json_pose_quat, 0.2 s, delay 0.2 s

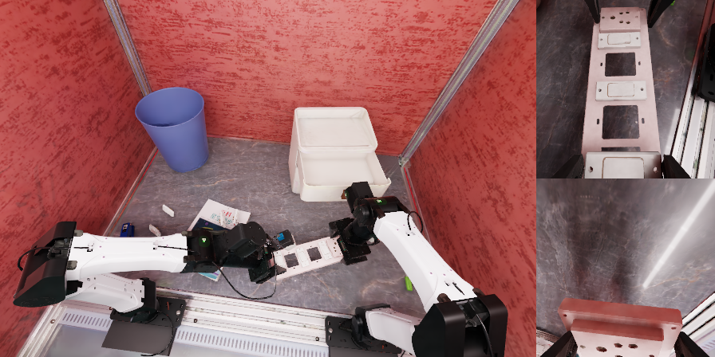R 197 -228 132, 4 17 -99, -93 -36 -10, 69. L 134 -53 160, 24 -70 -68, -94 -34 2, 56. Camera -114 -32 821, 62 4 -78, 10 -99 2
{"right": {"position": [0.197, -0.228, 0.132], "rotation": [0.079, -0.824, 0.560, 0.032], "gripper": 0.069}, "left": {"position": [0.134, -0.053, 0.160], "rotation": [0.237, 0.752, -0.522, 0.325], "gripper": 0.056}}

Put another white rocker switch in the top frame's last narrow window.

{"right": {"gripper": 0.054}, "left": {"position": [0.136, -0.054, 0.142], "rotation": [0.231, 0.758, -0.518, 0.323], "gripper": 0.015}}
